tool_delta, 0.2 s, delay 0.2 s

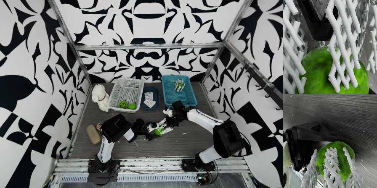R 159 819 364, -62 78 -8, 77 62 16, 0. L 119 885 350, 93 35 13, 14 -1 -99, 69. Camera 907, 0 78 63, 100 0 0

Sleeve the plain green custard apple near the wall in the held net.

R493504509498498500500 L500500500500500500490
